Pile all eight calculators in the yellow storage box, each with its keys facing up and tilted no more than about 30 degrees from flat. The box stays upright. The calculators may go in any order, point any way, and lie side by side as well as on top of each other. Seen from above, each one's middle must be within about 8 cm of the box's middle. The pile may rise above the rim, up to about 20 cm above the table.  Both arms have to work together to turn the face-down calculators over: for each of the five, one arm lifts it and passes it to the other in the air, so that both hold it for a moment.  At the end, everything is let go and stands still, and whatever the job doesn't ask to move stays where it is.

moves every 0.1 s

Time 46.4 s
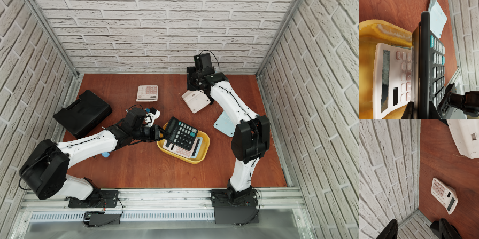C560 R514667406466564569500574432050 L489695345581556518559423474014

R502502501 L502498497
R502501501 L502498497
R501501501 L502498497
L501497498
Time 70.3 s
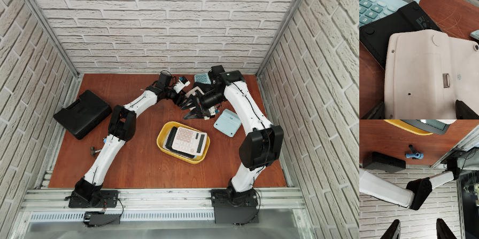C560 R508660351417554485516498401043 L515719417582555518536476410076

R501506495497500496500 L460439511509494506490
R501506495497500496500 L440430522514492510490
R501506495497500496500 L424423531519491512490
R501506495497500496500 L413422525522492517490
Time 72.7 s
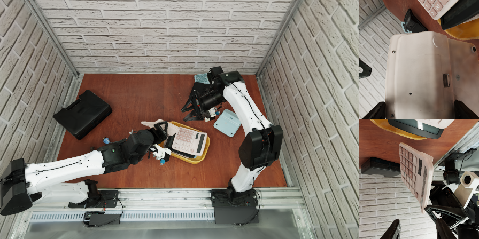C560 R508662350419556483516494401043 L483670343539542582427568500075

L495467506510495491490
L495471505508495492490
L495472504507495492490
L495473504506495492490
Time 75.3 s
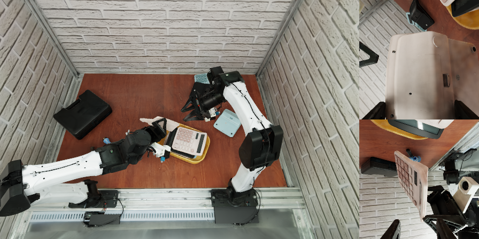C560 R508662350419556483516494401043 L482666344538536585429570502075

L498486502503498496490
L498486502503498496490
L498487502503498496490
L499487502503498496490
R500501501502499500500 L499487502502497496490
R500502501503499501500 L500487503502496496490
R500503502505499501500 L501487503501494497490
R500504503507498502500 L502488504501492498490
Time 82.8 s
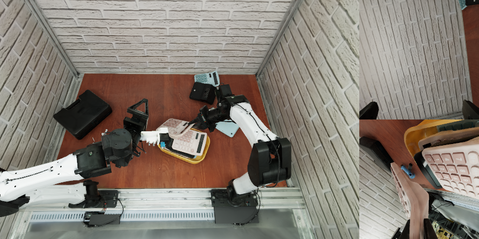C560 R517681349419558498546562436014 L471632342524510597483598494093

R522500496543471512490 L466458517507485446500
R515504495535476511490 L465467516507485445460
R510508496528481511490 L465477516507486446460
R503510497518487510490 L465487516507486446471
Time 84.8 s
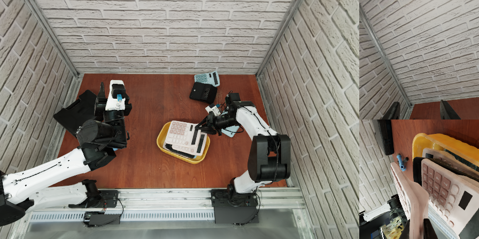C560 R523687349414551497551584479014 L445615352479484597587542525045

R499497501500500503490 L504515504497501506500
R499498501 L504515504497501506500
R499498501 L504515504497501507500
R499498501 L504515504497501507500
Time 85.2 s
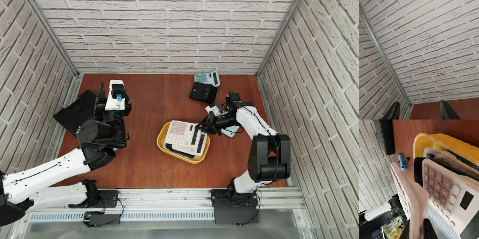C560 R523687349414551497550584479014 L445615352479484597588541525045

R499498501 L504515504497501507500
R499498501 L504515504497501507500
R499498501 L504515504497501507500
R499498501 L504515504497501507500
R500498500 L504513503498501506500
L504508502498501505500
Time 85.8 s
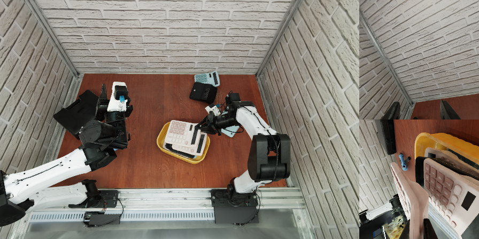C560 R523686349413549497549585478014 L445618352480486597586545525045

L503503501499501503500
L503501501
L502501501
L502500500
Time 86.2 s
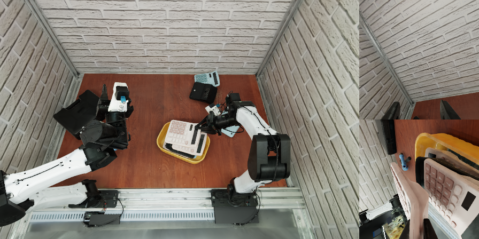C560 R523686349413549497549585479014 L445619352480486597585546524045

L502500501
R501503499501501500490
R502507498501502500490 L502500500
R504516497501504499490
R505521496502505498490
R505521498503505498490
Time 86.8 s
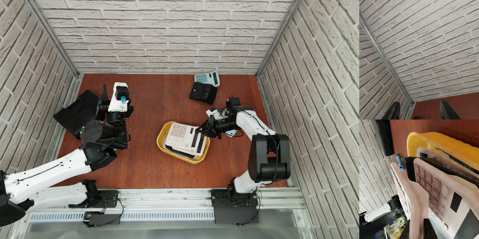C560 R524692347413549499548584476014 L445619352480486597585546524045

R504520502504504498490
R503514505504503498490
R502511505504502498490
R502507504503502498490
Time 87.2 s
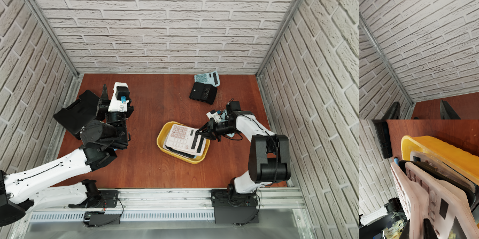C560 R525696347413549502547585478014 L445619353480486597585547524045

R502505502
R503502501500502498514
R503500501500502498514
R508496501500501498516
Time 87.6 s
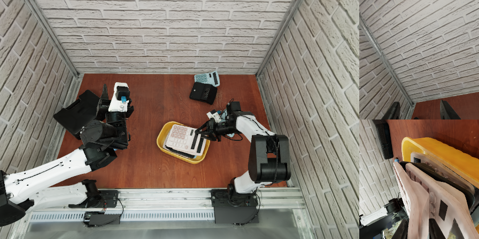C560 R525696347412548503547586478027 L446619353481486597585547524045

R513492501500501497505
R521486501501500497500
R527482501501499496500
R533486505503494492500
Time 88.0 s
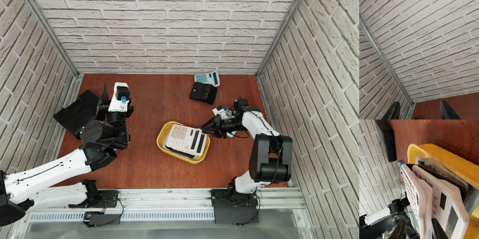C560 R532690350413548506546586479030 L446619353481486597585547524045

R537492509504488489500
R544506519509478481500
R550518525512470475500
R555527531516462469500
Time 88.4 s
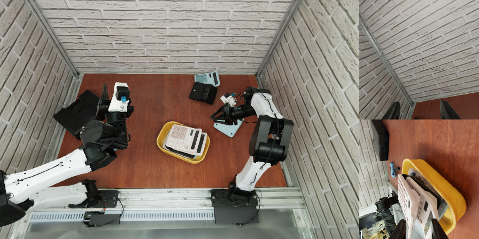C560 R545688364419558501558581499030 L446619353481486597585547524045

R560532532517457466500
R563534533518455464500
R566535533517454463500
R565535530515456464540
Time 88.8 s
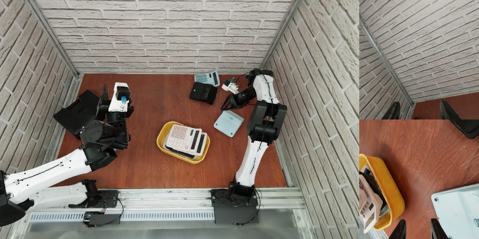C560 R561695384442581493571554544040 L446619353481486597585547524045

R563535529513459465540
R552535518508467471540
R541535510504474475523
R527530499500483482513
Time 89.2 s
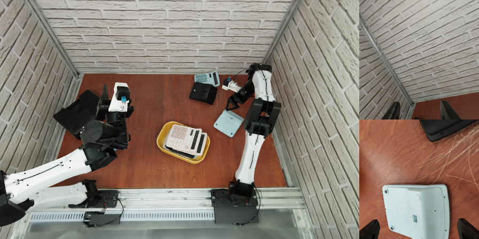C560 R572703393464593492563531571091 L446619353481486597585547524045

R518525498499489487500
R513519497498494490500
R510515495497496492500
R509513495496497492500
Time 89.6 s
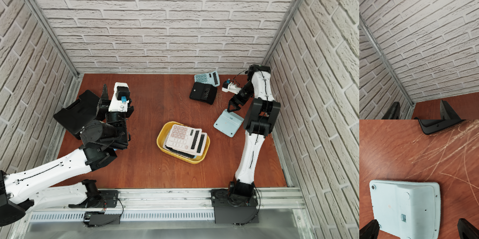C560 R574706394468595493560526575092 L446619353481486597585547524045

R507512494496498493500
R507511494496498493500
R507511494496499493500
R507510493496499493500
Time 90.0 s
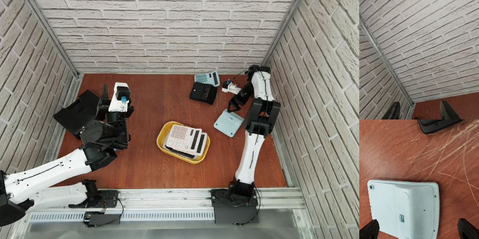C560 R574706394469595493560525576092 L446619353481486597585547524045

R507509493495499494500
R508508493496499494500
R507507494496499494500
R506507494496499494500
R506507494496499494500
R506507494496499494500
R507507494496499494500
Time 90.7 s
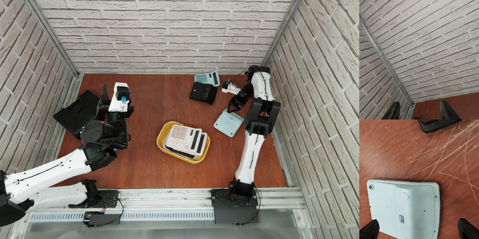C560 R574707394469595492560526576092 L446619353481486597585547524045

R506507494496499494500
R506506494496499494500
R506506494496499495500
R506506494496499495500
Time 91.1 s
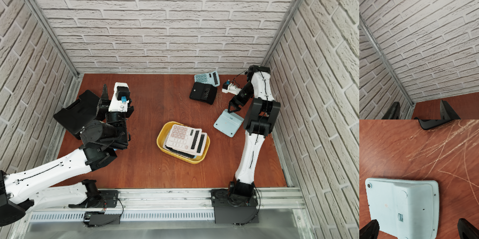C560 R575707393470595492560525576092 L446619353481486597585547524045

R505506495496499495500
R505506495496499495500
R505506495496500496500
R505506495496500496500
R505506495496500496500
R505506495496499496500
R504506495496499496500
R504506495496500496500
R505505495496500496500
R505505495496500496500
R505505495496500496500
R504509494496499496500 L507503500501501498500
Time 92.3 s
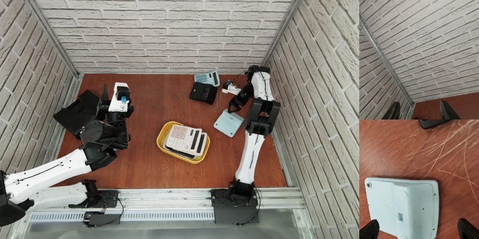C560 R575707393471595492560525576092 L446619353481486597585547524045

R504512494495499497500 L515506500501503496500
R503520493494499499500 L532514499501506491500
R502528492493499500500 L547519496501508486500
R499532490493499501500 L561525494501510479500
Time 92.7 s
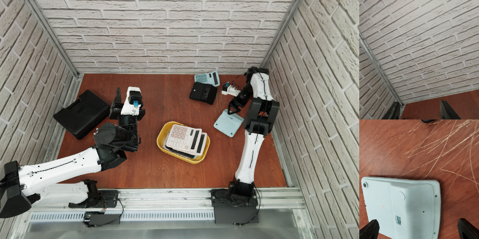C560 R575711392471595488560528575092 L458625353488487598589543517045

R497533489494498501500 L567527492501511474500
R495528491496499501500 L568524491502511470500
R495523494 L568517491503511466500
R495518497 L568514491503512464500
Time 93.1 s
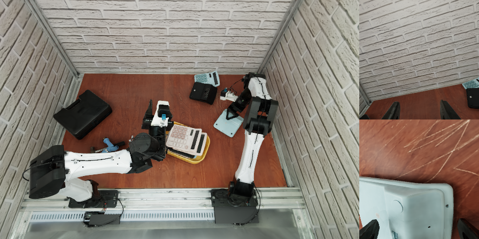C560 R574719389470594483559532574092 L484639351500489599596527503045

R496512499 L569515492502512463500
R497507501 L571517492502513464500
R497506501 L574518492501514465500
R497507501 L570518494501514468500
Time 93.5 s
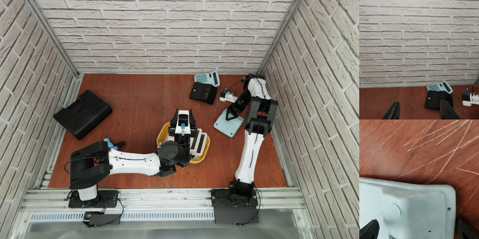C560 R574720389470594483559532574092 L507649349509488599600499491045

R498507501 L567515496502514470500
R498507502501500499468 L552508503502511475500
R499507503501500499468 L540502508501509481500
R498505501500500500483 L524495510501506487500
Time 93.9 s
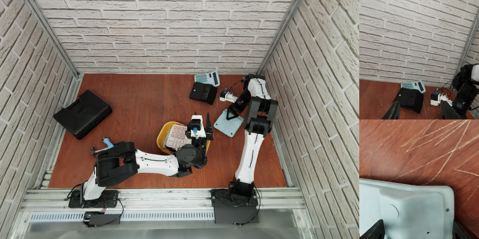C560 R574720389470594484559532574077 L523655350515484598596479482045

R498505501500500500483 L514491510501504491500
R499499502500500500483 L509494508501503496500
R499493502 L506499508
R499480502 L506501506
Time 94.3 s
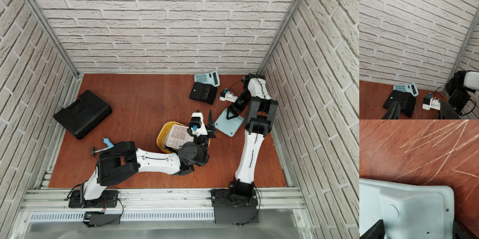C560 R575719390470594485559531575077 L525653351517482597594473479045

R499467501 L506501504
R492457499499507502490 L506501504
R486453497498514504490 L506501504
R473449496497527509490 L505501504
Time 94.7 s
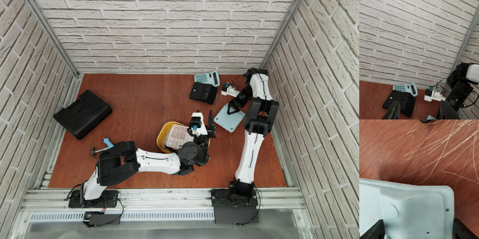C560 R574711392468594488564531571077 L525653351517482597594473479045

R463438502499538512490 L505501504
R453425505500546517490 L505501504
R446423506500550522490 L505501504
R444425504496551528490 L505501504
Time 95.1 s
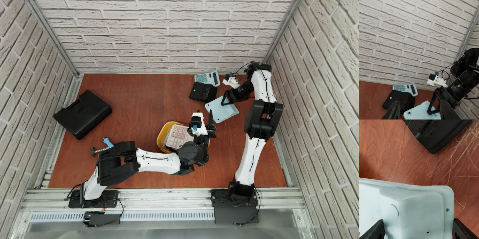C560 R563693392454589503582541539077 L525653352517482597594473478045

R445428503493551532490 L504501504
R446427499489547536490 L503501502
R446424494487544539490 L502500501
R447421487484538542490
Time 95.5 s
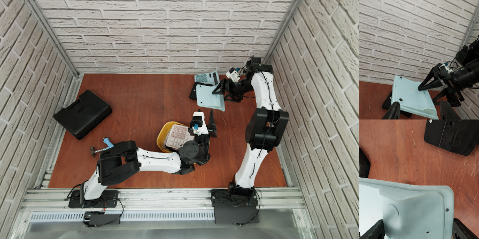C560 R550676388435573519574567494077 L526654352518483597594474478045

R448419481482534544490
R455427480483526540490
R461435480484519536490
R472452487489512527490
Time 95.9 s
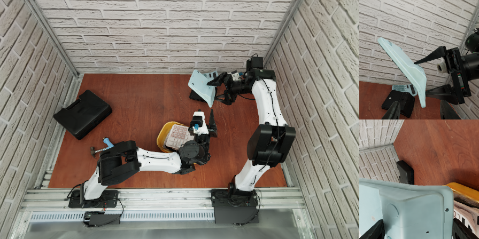C560 R538659380420553528541583462077 L526653352518483597594474478045

R481466492494507519490
R488477497498503512490
R491481499502501507490
R493482499505499505490
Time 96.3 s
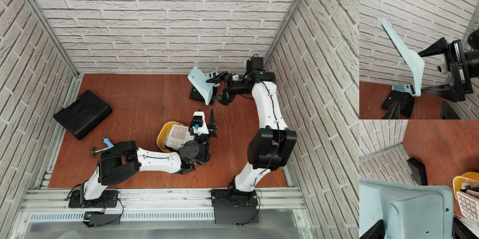C560 R536657379416546528530583452077 L526653352518483597594474478045

R493483499506499503490
R494484499507499503490
R494484499507499502490
R494484499507498502490
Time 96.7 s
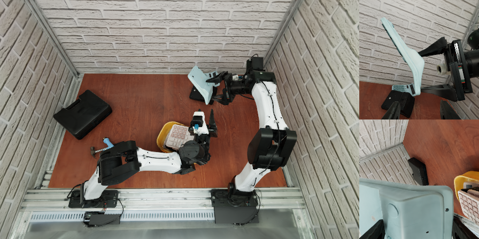C560 R536656379416546528529583452076 L526653352518483597594474478045

R494484498507498502490
R494484498507498502490
R494484498507498502490
R494484498507498502490
R494484498507498502490
R494485499507498502490
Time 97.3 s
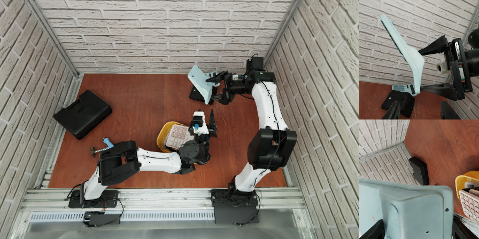C560 R535655379415545529528584454076 L526653352518483597594474478045

R495488499506499501490
R498493500503500501490
R500498501
hold
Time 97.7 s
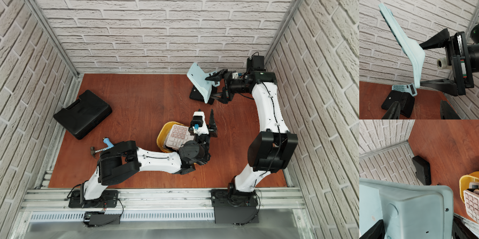C560 R534652378414543529528586457076 L526653352518483597594474478045

hold
hold
L500499504499500499500
L500498507499499498500
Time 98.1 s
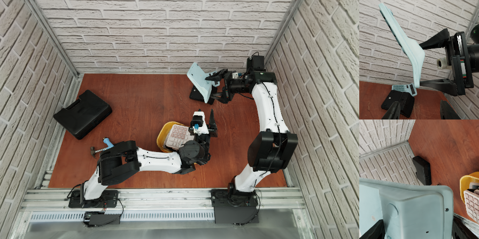C560 R534652379414542530528586457076 L526653353518483597594473478045

L501497516499499497500
L502496522498499497500
L503497526498499498500
L504497528
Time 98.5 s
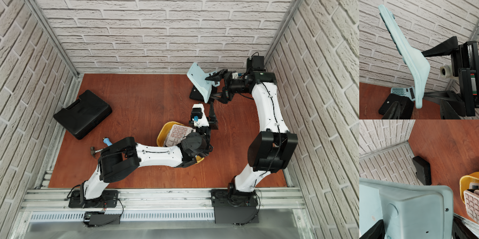C560 R534653379414542530528586457076 L526651360514483597593469481045

L506498525
L507501522
L506502515
L505502510
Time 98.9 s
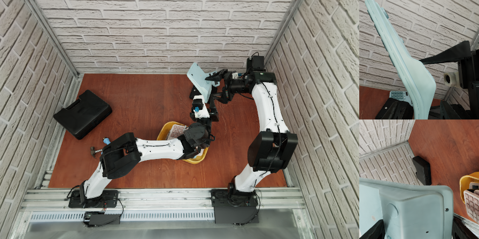C560 R534653379414542530528586457076 L527650367514484598593469481045

L504502504
L503501501
L502501500500501499460
L501501500500500499460
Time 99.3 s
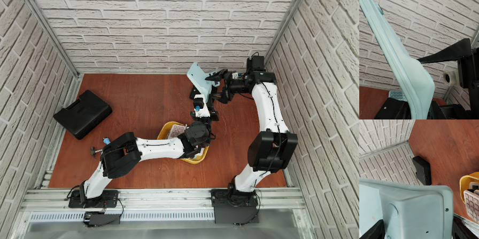C560 R534653379414542530528586457076 L528650368515484598593469481019

L500500500500500499478
L501500499500500500486
L501500499500500500486
L500500500500500500486
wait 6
R500500499500500500517
